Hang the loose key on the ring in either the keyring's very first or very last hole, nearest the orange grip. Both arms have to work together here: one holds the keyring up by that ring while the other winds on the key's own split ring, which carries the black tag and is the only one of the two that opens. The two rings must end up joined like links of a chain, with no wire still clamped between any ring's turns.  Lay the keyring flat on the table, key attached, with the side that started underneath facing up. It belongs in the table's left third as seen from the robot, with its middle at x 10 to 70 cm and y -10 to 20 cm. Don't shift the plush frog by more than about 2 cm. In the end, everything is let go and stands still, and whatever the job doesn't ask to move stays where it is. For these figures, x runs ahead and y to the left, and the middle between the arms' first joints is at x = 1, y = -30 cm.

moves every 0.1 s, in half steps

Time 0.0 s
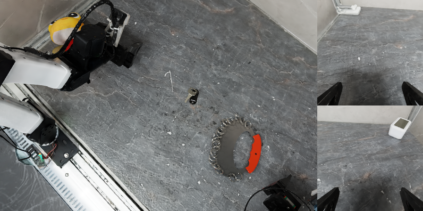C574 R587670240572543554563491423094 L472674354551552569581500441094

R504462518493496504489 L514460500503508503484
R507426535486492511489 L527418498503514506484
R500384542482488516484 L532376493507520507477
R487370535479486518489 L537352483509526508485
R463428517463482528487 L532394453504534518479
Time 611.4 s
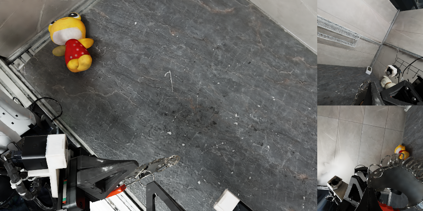C574 R492600248461503592516599504001 L486592256594480527517459411000

hold
hold
hold
hold
hold
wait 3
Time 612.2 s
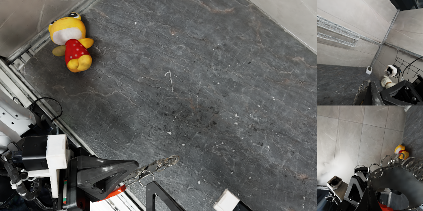C574 R492600248461503592516599504001 L486592256594481527518459410000

R500500500503500489500 L497500500511506508514
R500500500506500477500 L496500501523512517514
R500498500508500466500 L493498501530516521510
R500496500510502462500 L494496497535520524500
R500492500513502459500 L497496492540522525500
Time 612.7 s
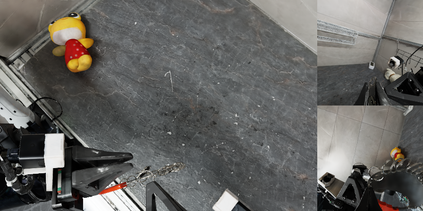C574 R492601248461506592529595506001 L484593257597487519515474405013

R500492500513502459500 L500500492541524527500
R503492500514502457500 L497500492541524527500
R503492500514502457500 L496500493540524528500
R503492500514502457500 L493500493540524528500
R501492501514502457500 L493500496540524528500
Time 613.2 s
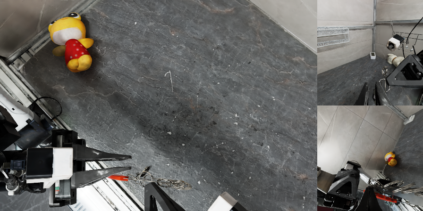C574 R492600248461508592550586513001 L483594256600502504504502400013

R501492501512504456500 L492498500538522527500
R503492500512504456500 L490496501538522527500
R503492500512504456500 L490494501524522521500
R507494501514504457500 L492494503511522517500
R504494501512504456500 L493494504500522514500
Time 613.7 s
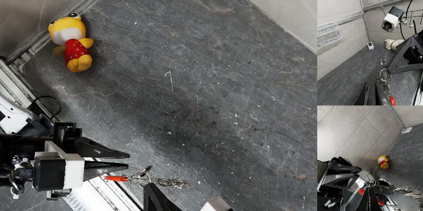C574 R491600248463511592567572519001 L483595257598517495491520402013

R504494501512504456500 L493488501494522511500
R504492501512504456500 L493478499489524509500
R507492501514504457500 L493474496484524507500
R507492501514504457500 L493470496483524506500
R504492501514504457500 L493468493482524504500
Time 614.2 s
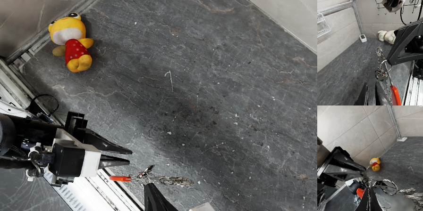C574 R491600248465513593583550524001 L483600259594531483477517404013

R504492501514504457500 L493466493483524503500
R504490501514504457500 L491464492483524503500
R507490501513504459500 L491462492484526501500
R507490501513504459500 L493462490484526501500
R507490501513504459500 L496466487486526503500
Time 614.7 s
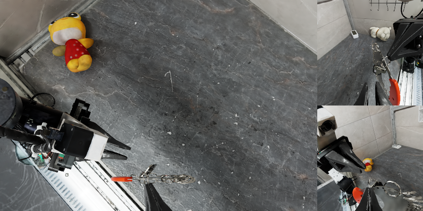C574 R491600248468515594592527527001 L482600260588538471466507406013

R504492501512504456500 L496466484487528501500
R504492501512504456500 L496466484487528501500
R504492501514504457500 L496464487489528500500
R507492501510506470500 L496460487491522494500
R507490501507506482500 L494458486493516490500
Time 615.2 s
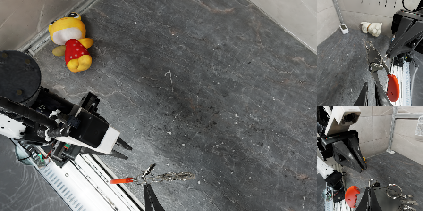C574 R491600247471515594596504529001 L482602260580544459456498410013

R507490501504506490500 L496458487496512487500
R507490501503504494500 L499456493497506486500
R504490501 L501456496499504484500
R503490500 L501454499497502483500
R503492500 L503460500499502484500
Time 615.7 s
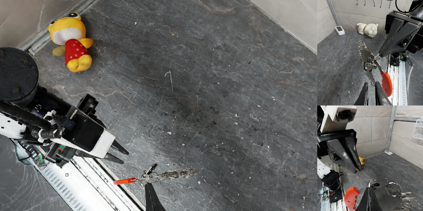C574 R491599248473515595596501528001 L481600258579542455452497412013

R503496500 L504472499499500487500
L506482500500500492500
L504488501
L503494503
L501496501
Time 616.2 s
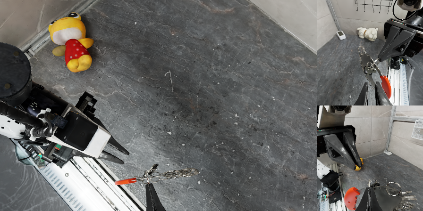C574 R492599248473515595596500527001 L482597258581538455451499413013

hold
hold
hold
hold
hold
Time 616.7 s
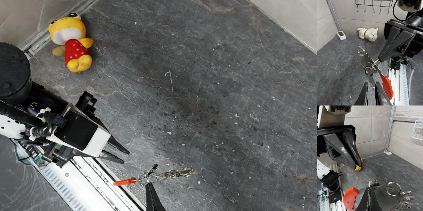C574 R492599248473515595596500527001 L482596258581538455451500413013

hold
hold
hold
hold
hold
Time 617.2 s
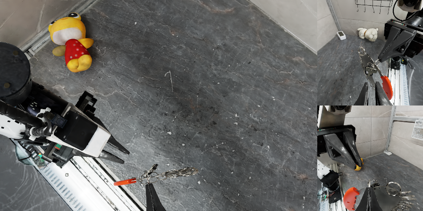C574 R492599248473515595596500527001 L482596258581538455451500413013

hold
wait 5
R499500499503500489500
R499500499507500476500
R500500500508500466500
R500502500511502460500
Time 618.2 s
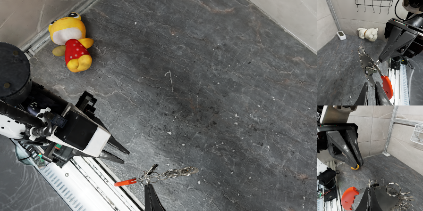C574 R491599248474515595596490528001 L482596258581538455451500413013

R500502500513502459500
R500500500511502458500
R501502501511502458500
R503502503514502457500
R503500500514502457500
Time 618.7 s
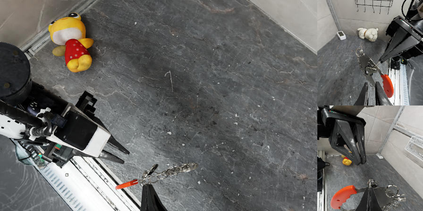C574 R491599247476516596590468528001 L482596258581538455451500413013

R503500500514502457500
R501500501515502459500
R501500501515504459500
R501502501515504459500
R500508503514504457500
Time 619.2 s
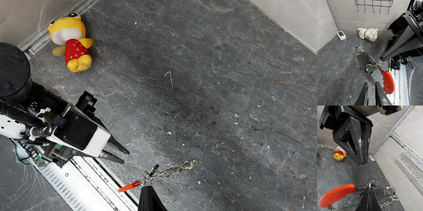C574 R491597247480513597578442524001 L482596258581538455451500413013

R501512504513504459500
R501516504511504458500
R500516503511502458500
R500516503512502456500
R500518503512502456500
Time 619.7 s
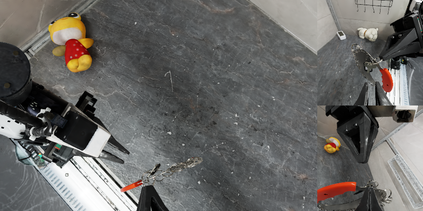C574 R491597247483511598561423519001 L482596258581538455451500413013

R499516501512502456500
R499512501511502458500
R499510501513502459500
R499512501513502459500
R499516501512502456500
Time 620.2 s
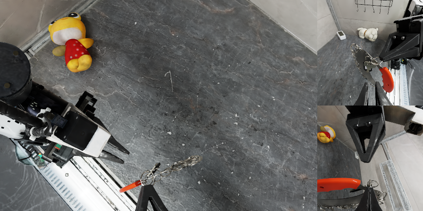C574 R491597247484508598539409513001 L482596258581538455451500413013

R500516500508502469500
R500512500507502482500
R500510500504502490500
R500512500
R500514500
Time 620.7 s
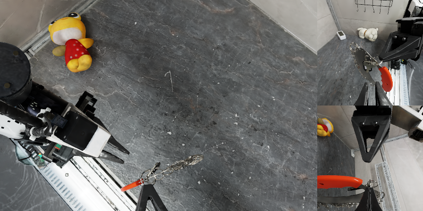C574 R491597247485506599529405510001 L482596258581538455451500413013

R499516499
R499512499
R501506499
hold
hold
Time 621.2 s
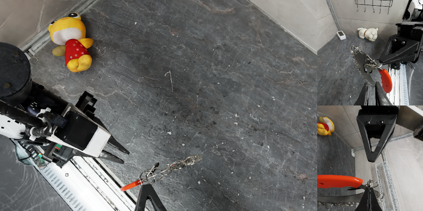C574 R490599247486506599528405510001 L482596258581538455451500413013

hold
hold
hold
hold
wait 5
L504506501499504499522
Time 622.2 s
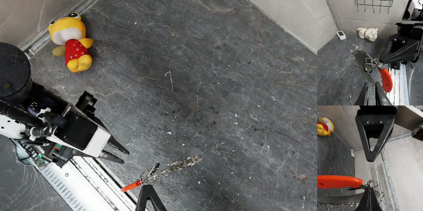C574 R490599247486506599528405510001 L482596258581538455451499413018

L510510504499508499522
L516516504499512499512
L518516498499516496500
L520518494499518496500
L520516494499520496500
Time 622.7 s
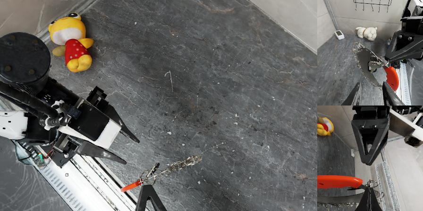C574 R490599247486506599528405510001 L484599261579538452449498414035

L517512494499520493500
L517510494499520493500
L517514494499520493500
L517514494497520494500
L516514490497520492500
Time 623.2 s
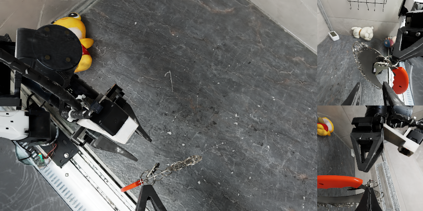C574 R490599247486506599528405510001 L488603262574537444441497419035

L513514484496520490500
L513514479496518490500
L514514480494518492500
L514512483494516492500
L513512484496514493500
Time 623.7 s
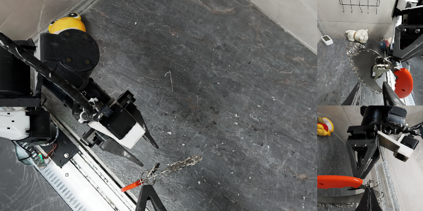C574 R490599247486506599528405510001 L491606259570533437434497425035

L510510484496512493500
L508510486496512493500
L510512484496512493500
L508514486496512496500
L506510489497510497500
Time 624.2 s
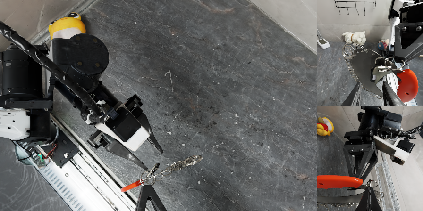C574 R490599247486506599528405510001 L493607258568530433430498428035

L503506491497506497500
L501504493
L500506494
L500506494
L500506494
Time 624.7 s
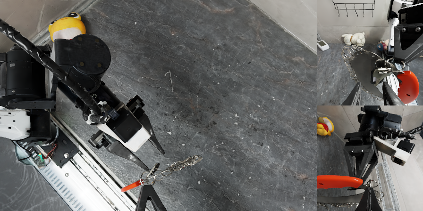C574 R490599247486506599528405510001 L493607257568529432430499429035

L499506496
L499504496
L500502497
hold
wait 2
L497500494
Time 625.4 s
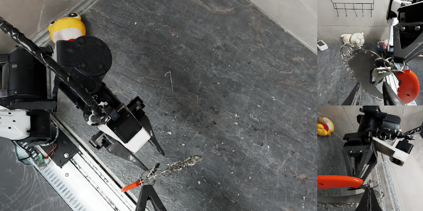C574 R490599247486506599528405510001 L493608257567528432429498430035

L496500490
L494500489
L496500490
L500498494
L506496497503494497500
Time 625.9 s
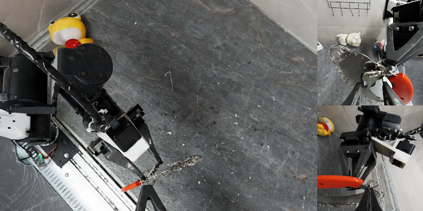C574 R490599247486506599528405510001 L492609254564528429427497432035

L510496499503494497500
L513498499503494497500
L513498501504492499500
L511500506504492499500
L511500508504492499500
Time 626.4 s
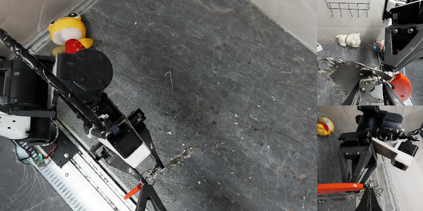C574 R490599247486506599528405510001 L493608252564528429426497432035

L510498510504492499500
L509498508503494500500
L509498508501494499500
L504496507
L503496506
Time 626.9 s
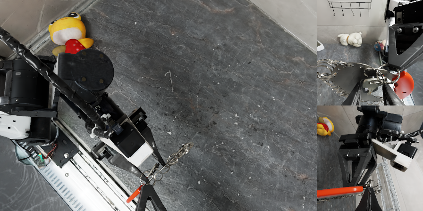C574 R490599247486506599528405510001 L493609253566529430428498431035

L501496504
L500496503
L500496503
L499496501
L499496499
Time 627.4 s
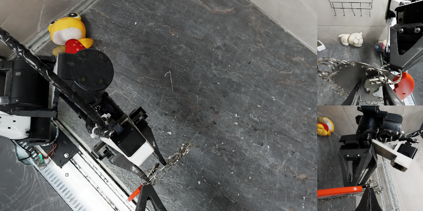C574 R490599247486506599528405510001 L494609253566529431428498430035

L499496499
hold
hold
hold
hold
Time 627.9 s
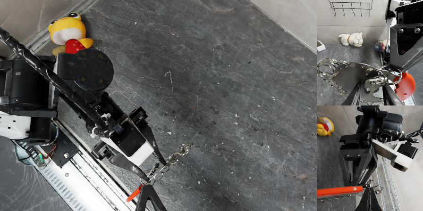C574 R490599247486506599528405510001 L494608253566529431428498430035

hold
hold
hold
hold
hold
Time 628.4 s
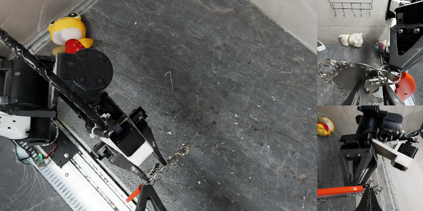C574 R490599247486506599528405510001 L494608253566529431428498430035

hold
hold
hold
hold
hold
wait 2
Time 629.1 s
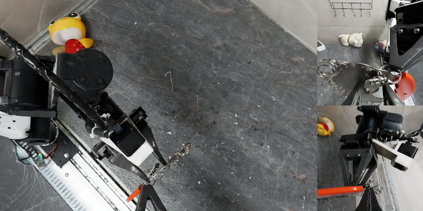C574 R490599247486506599528405510001 L494608253566529431428498430035

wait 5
L500498500500500500495
L499498499500500500495
L500500500500500500494
L500498500500500500494
L500500500500500500494
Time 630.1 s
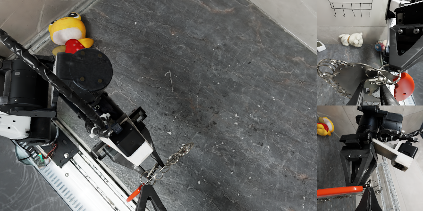C574 R490599247486506599528405510001 L494608253567529431428498430026

L500500500500500500494
L500500500500500500494
L500500500500500500494
L500500500500500500494
L500500500500500500495
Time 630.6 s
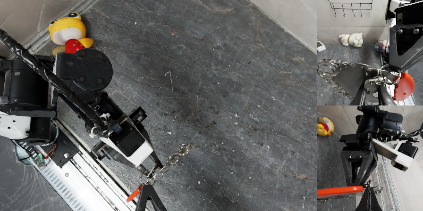C574 R490599247486506599528405510001 L494608253567529431428498430021

L500500500500500500495
L500500500500500500507
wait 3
L500502500
L499506501
L497510500
L497512500
L496514501
L496518501
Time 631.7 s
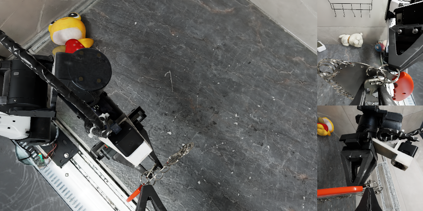C574 R490599247486506599529405510001 L493608253567528431428499430021

L494520500
L494524500
L496526501
L496528501
L496526501
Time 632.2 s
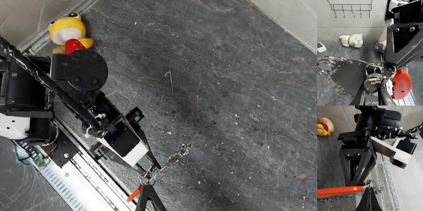C574 R490599247486506599529405510001 L493608253567527431428500430021

L497526503
L499522501
L499524501
L499524501
L500524500
L500518500
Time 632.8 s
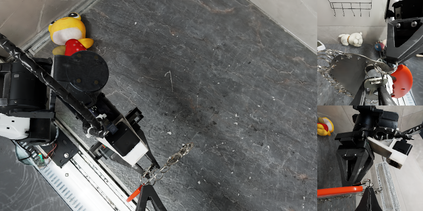C574 R490599247486506599528405510001 L492610253567528431428499430021

L500510500
L500506500
L500506500
L500506500
L500504500
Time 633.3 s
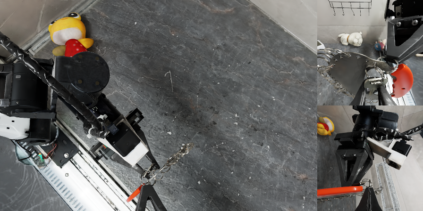C574 R490599247486506599528405510001 L492611253566528431428498430021

hold
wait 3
L500502500501500501514
L500502500501500501510
L501502501501500501505
hold
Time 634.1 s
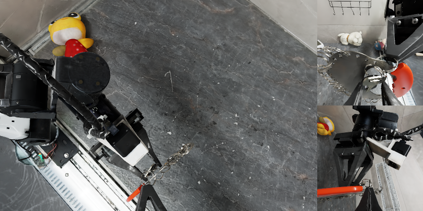C574 R490599247486507599528405510001 L492611253566529431428498431031

hold
hold
hold
L497492506
L492486511
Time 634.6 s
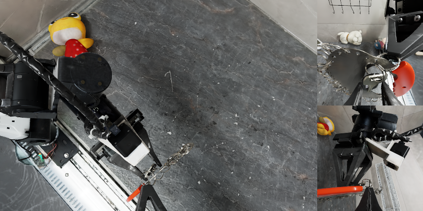C574 R490599247486507599528405510001 L492612254566530431428497430031

L486480514
L480470514
L476464510499504493500
L475460509499506493500
L479468502499506493500
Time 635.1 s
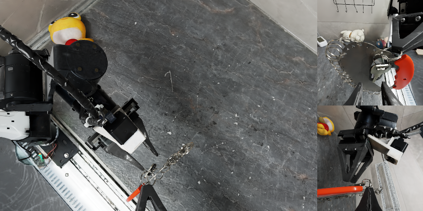C574 R490599247486506599528405510001 L491611257567531433430497428031

L483474497499506496500
L486480492499506496500
L489480494499504496500
L490478496499504493500
L491476494499504493500
